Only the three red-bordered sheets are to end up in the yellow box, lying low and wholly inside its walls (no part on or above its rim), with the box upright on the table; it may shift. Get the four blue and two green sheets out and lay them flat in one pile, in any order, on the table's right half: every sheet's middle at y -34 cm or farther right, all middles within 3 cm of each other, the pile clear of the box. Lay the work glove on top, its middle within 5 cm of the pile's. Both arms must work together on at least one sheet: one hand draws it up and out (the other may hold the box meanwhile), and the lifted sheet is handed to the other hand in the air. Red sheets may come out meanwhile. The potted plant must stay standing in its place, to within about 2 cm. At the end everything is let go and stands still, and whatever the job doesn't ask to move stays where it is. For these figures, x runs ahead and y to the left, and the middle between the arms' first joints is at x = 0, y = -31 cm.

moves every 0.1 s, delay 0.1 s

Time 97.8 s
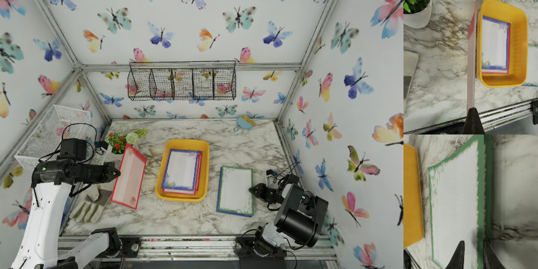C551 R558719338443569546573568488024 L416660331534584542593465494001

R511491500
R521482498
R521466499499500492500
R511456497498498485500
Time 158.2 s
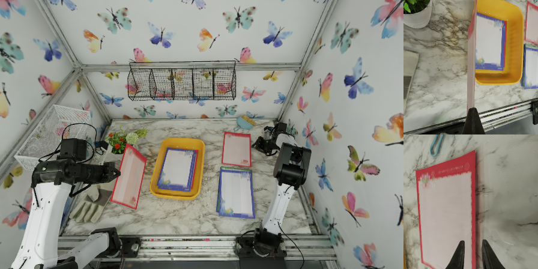C551 R574716402458580543584552486024 L416660331534584542593465494001

R477429483498498484500
R464446477498498485500
R461466475498500488500
R464487473496502490500
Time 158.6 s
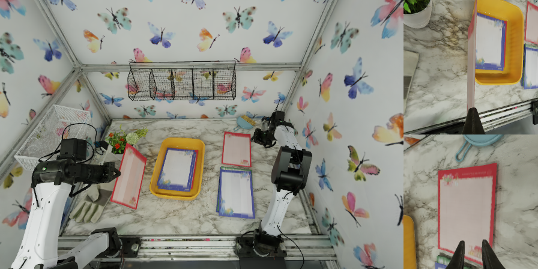C551 R566697400467584542591541491024 L416660331534584542593465494001

R480499478495504493500
R480498482497505493500
R476494482500504492500
R469490479501504491500
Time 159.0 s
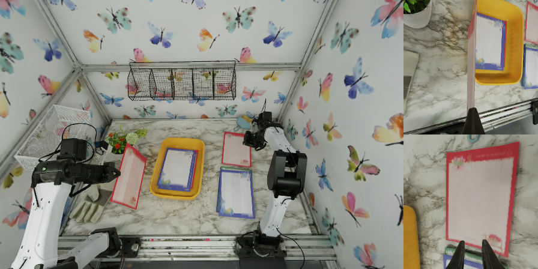C551 R555698394472589536593534489024 L416660331534584542593465494001

R476487487503503493500
R477487489504504493500
R477490488503504493500
R472492482502504492500
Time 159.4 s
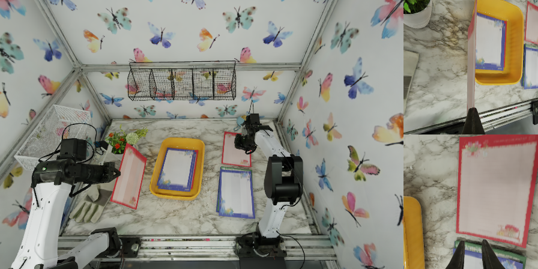C551 R545697389477591536596528491024 L416660331534584542593465494001

R476490487502503494500
R477490487503504494500
R477491486503505493500
R472492482502505491500
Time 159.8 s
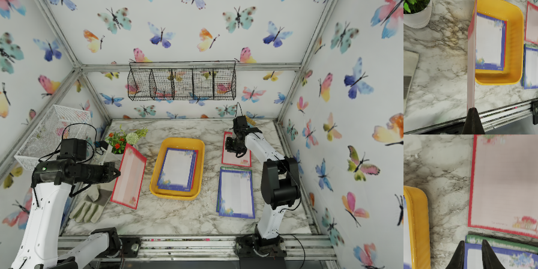C551 R534697384482592535597523492024 L416660331534584542593465494001

R478491485502504493500
R479491484502505493500
R480490483502506493500
R475490481502505492500
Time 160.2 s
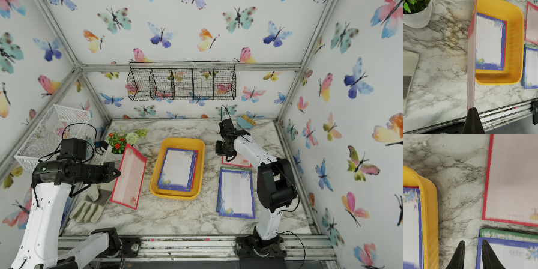C551 R523698380487593535598517493024 L416660331534584542593465494001

R480489484502504494500
R480488486503505493500
R479487488503505493500
R473488487503505491500
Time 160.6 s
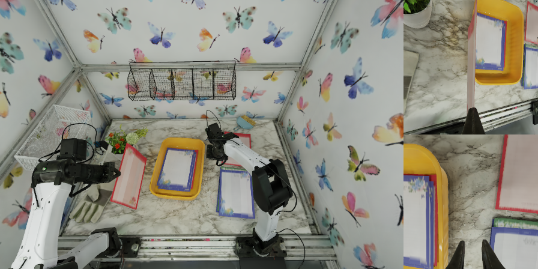C551 R514698374491594534599512494024 L416660331534584542593465494001

R479493489502504493500
R480502490500505492500
R480506491499506491500
R472506493500506490500
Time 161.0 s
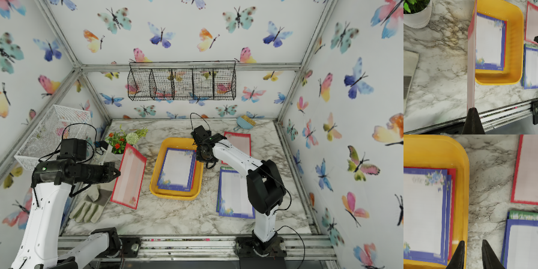C551 R502695370495593535600507495024 L416660331534584542593465494001

R479503494501504492500
R480505496501504493500
R481507501501505493500
R473509506502506493500
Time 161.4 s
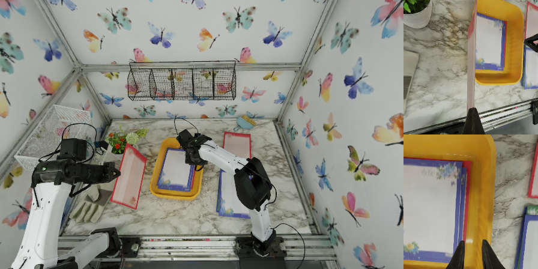C551 R491697369500594535600502495024 L416660331534584542593465494001

R480509503501505494500
R479510500501504494500
R480510503501504493500
R472511508502504493500
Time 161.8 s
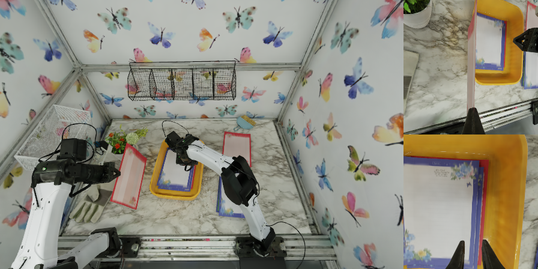C551 R480701370502594534600500494024 L416660331534584542593465494001

R482510505501504493500
R485517500500503493500
R487521500500503492500
R486522503501503493500
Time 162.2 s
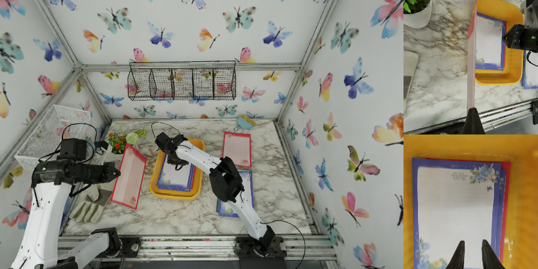C551 R470705373504594535600499493024 L416660331534584542593465494001

R492528501501503493500
R503528498501503494500
R508524500502503495500
R508522502502503496500
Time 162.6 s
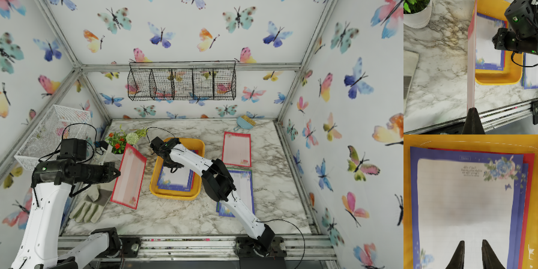C551 R465714373507594533600496493024 L416660331534584542593465494001

R505512504503503497500
R504509504504503498500
R506512503503502497500
R507515502502502496500
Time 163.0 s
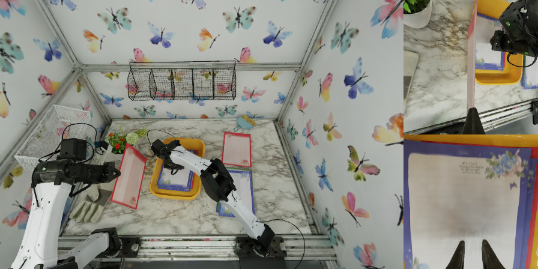C551 R465717373506594533600496492024 L416660331534584542593465494001

R507513502502502496500
R506511503502502496500
R508514502502502496500
R509516501502502495500
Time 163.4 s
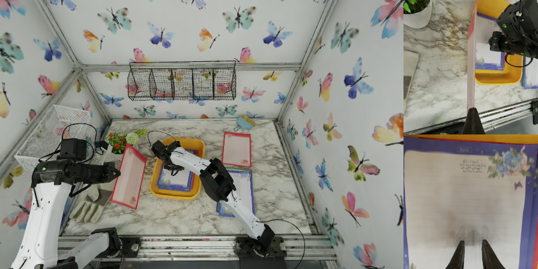C551 R465719373506594534600497492024 L416660331534584542593465494001

R509515500502502495500
R508510502502502496500
R507508502502502496500
R508507502502502496500
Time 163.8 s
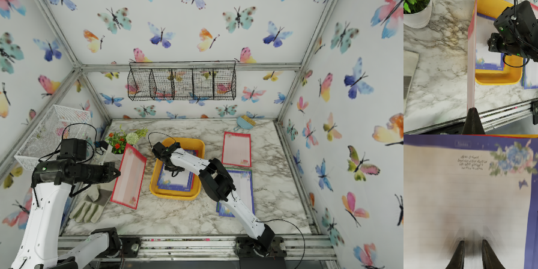C551 R465722373506594534600497492024 L416660331534584542593465494001

R509507501501502495500
R509507500501502495500
R509507500501502495500
R508507500501502495500
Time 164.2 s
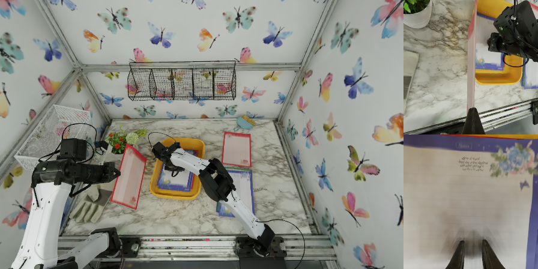C551 R465722374506594535600496492024 L416660331534584542593465494001

R508507499500502496500
R506506498499501497500
R504506497
R503506497
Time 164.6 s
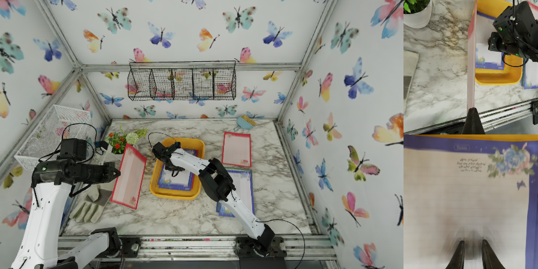C551 R466722374508593537599495490024 L416660331534584542593465494001

R503506497
R503506497
R503506497
R502506496
R502506496
R502505496
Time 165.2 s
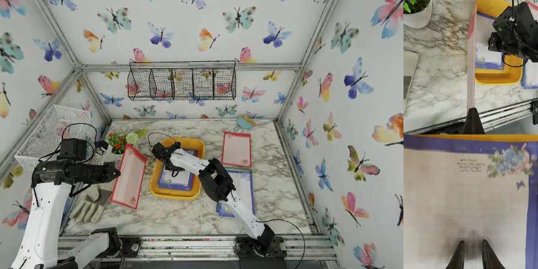C551 R466722375509592537599495490024 L416660331534584542593465494001

R502505496
R501505496
R501505496
R501504495498499499540
R501502494498499499540
R498503493497499500540
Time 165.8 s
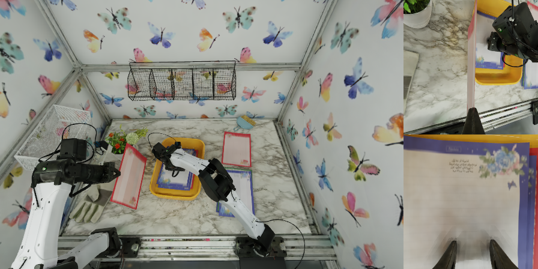C551 R467722375511592539599493490043 L416660331534584542593465494001

R496504491496499501531
R495504490495499502522
R494505489495498502507
R494505489495497504500
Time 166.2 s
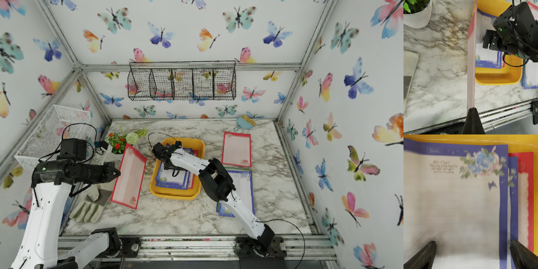C551 R468721376513591540599492487093 L416660331534584542593465494001

R494506489495497507500
R494506489495497509500
R494506489495497510500
R494505489494496511500
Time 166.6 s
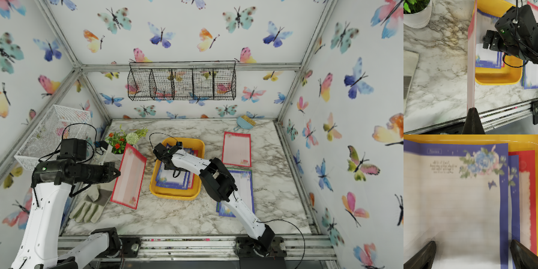C551 R468721376509590542599496487093 L416660331534584542593465494001

R495504489494496511500
R494503489494496508500
R494502489494496505500
R494502489493496504500
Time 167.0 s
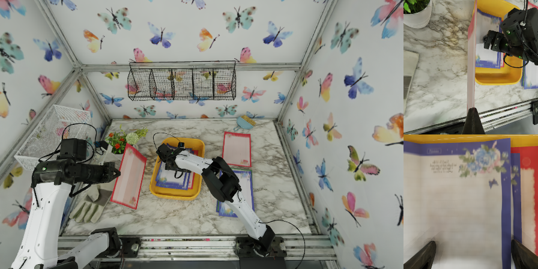C551 R468722375503590543599504486093 L416660331534584542593465494001

R495502489493496504500
R495502489493496504500
R494502489493496504500
R494502488493495504500
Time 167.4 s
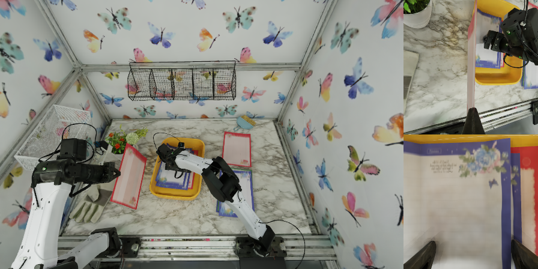C551 R468722375503590543599504486093 L416660331534584542593465494001

R494501488493495504500
R494502488493495504500
R493502488493496503500
R493502488493496503500
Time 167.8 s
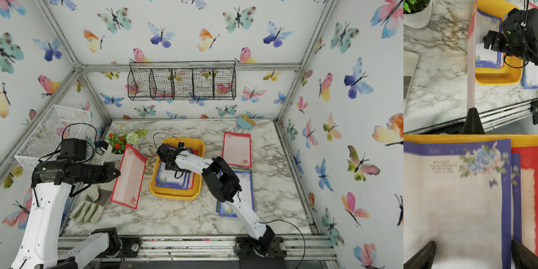C551 R468722375502590543599504487093 L416660331534584542593465494001

R494502489493496503500
R494502489493496503500
R496502489493496505460
R498502489493496506460
R498502489494496508460
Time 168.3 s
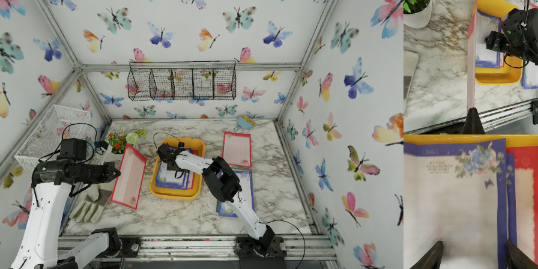C551 R469722375502590543599504487066 L416660331534584542593465494001

R495503489494496508460
R493502489494495507460
R490502490494495507474
R493505488493495505488
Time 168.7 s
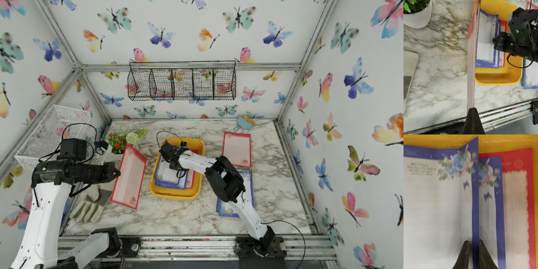C551 R469719376497590544599510486009 L416660331534584542593465494001

R501509485491495502500
R504507484491495502500
R505503483491495502500
R505499482491494503500
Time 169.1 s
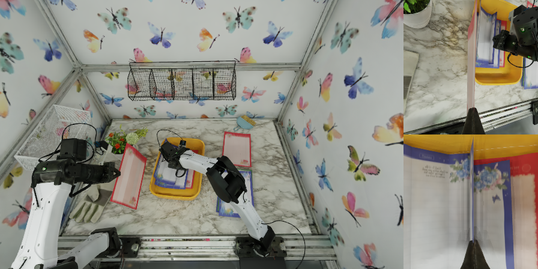C551 R467718377492589546598515487002 L416660331534584542593465494001

R507495482491494504499
R512480482492494511499
R517465484494495518500
R518450487496495524500
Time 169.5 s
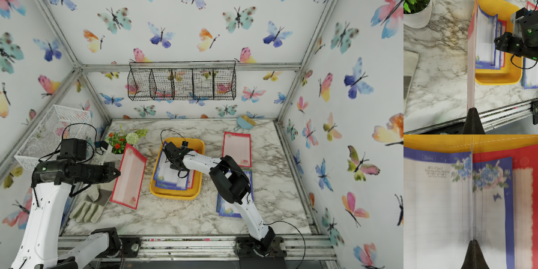C551 R471718373487590542597520488001 L416660331534584542593465494001

R511435495501496529500
R502423500505496534500
R489428506509496529500
R487421508511496531500
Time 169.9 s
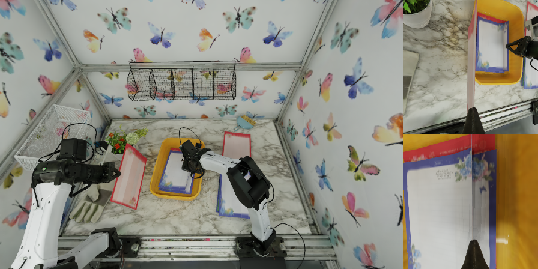C551 R482712367474591533593533484001 L416660331534584542593465494001

R490419508512496533500
R498414503512497536500
R495421508512498530500
R493417509514498531500
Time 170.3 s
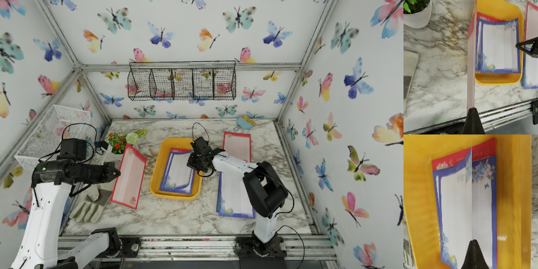C551 R486702366456583535584552483001 L416660331534584542593465494001

R494416506514497532500
R494428502512496527500
R498419504513497529500
R493428506514497524500
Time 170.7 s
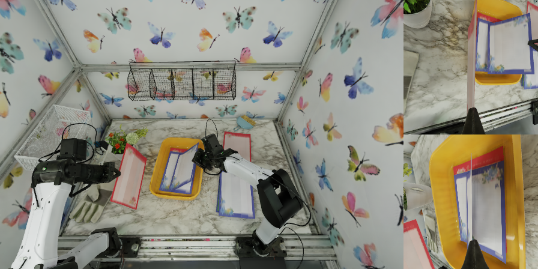C551 R488692366442572537572567483001 L416660331534584542593465494001

R498424501513497527500
R496431502513497522500
R495437503514497518500
R491444504514496514500
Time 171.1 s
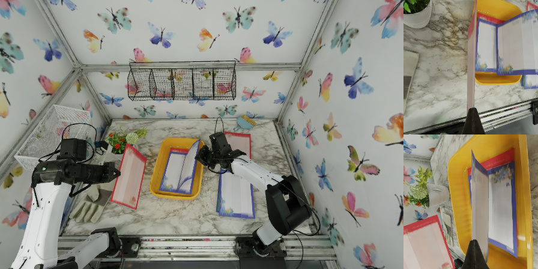C551 R490684365433563539562577482001 L416660331534584542593465494001

R491451503513496512500
R492453503513497511500
R493453504513497510500
R494457504513498509500
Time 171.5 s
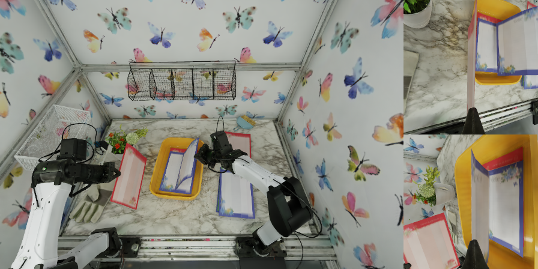C551 R489681365430559539558580484001 L416660331534584542593465494001

R496467504510498507500
R497480504506499504500
R499491504503500501500
R499496503
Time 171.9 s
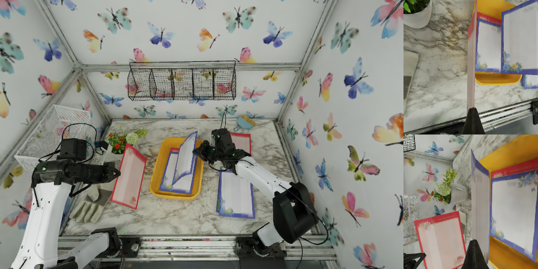C551 R488672366425551543553585492001 L416660331534584542593465494001

R500497502
hold
hold
R500502500
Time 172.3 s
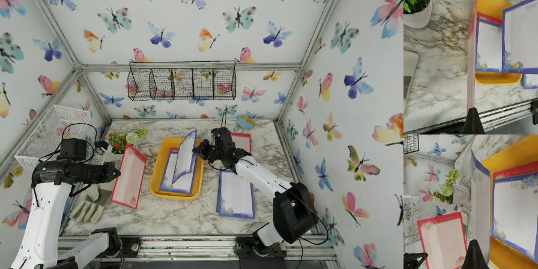C551 R487671366425549544552585494001 L416660331534584542593465494001

R500502500
R501503500
R501503500
R501503500
R500503500
R500502500
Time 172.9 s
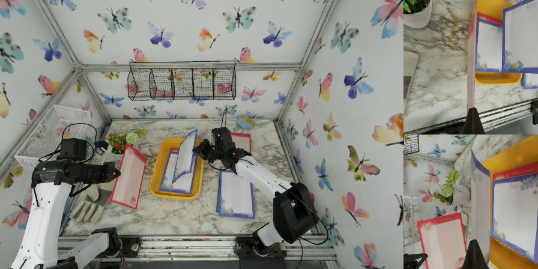C551 R487671367425550544553585494001 L416660331534584542593465494001

R500502499
R500502500
hold
hold
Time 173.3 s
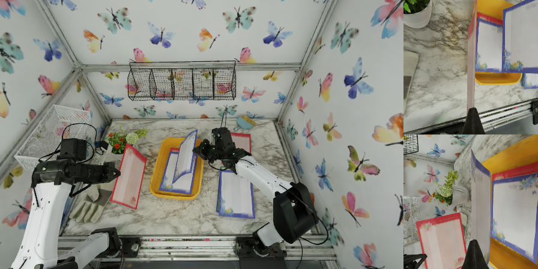C551 R488671367426550544553585494001 L416660331534584542593465494001

hold
R513501493
R527501487
R538502479500500501500
R529501480
R526502477499497502500
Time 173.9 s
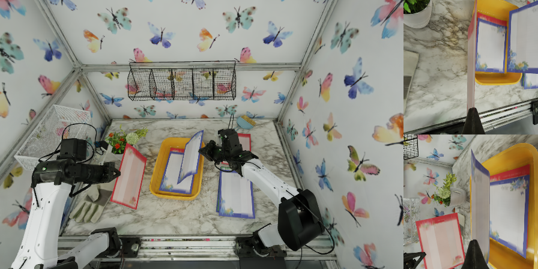C551 R496671365427550547553584493001 L416660331534584542593465494001

R528505476498496502500
R536508471497496502500
R527506476498497501500
R523504475498495502500
